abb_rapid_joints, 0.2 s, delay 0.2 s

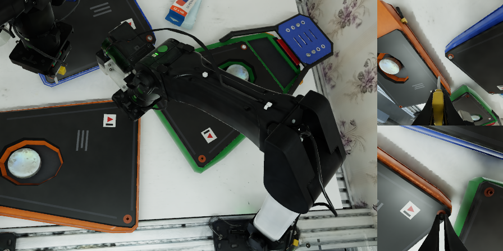R joints 44 108 81 -49 0 0, 293 -27 76, 18 16 -97, 69 -73 0, 10. L joints -27 114 110 -87 1 -96, 326 130 157, -1 0 -100, 93 -37 -1, 12. Camera -11 -5 735, 35 -20 -92, -7 -98 19
T_ROB_R: MoveAbsJ [43.6,108.4,80.8,-49.1,-0.5,0.0], vmax, fine, tool0;
T_ROB_R: g_MoveTo 10.1;
T_ROB_L: MoveAbsJ [-27.5,114.2,109.6,-86.7,0.6,-95.8], vmax, fine, tool0;
T_ROB_L: g_MoveTo 11.6;

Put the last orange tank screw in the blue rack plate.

T_ROB_R: MoveAbsJ [43.5,107.8,83.9,-56.0,-0.6,-0.2], vmax, fine, tool0;
T_ROB_R: g_MoveTo 4.1;
T_ROB_L: MoveAbsJ [-27.5,114.2,109.5,-86.5,0.6,-95.8], vmax, fine, tool0;
T_ROB_L: g_MoveTo 0.0;
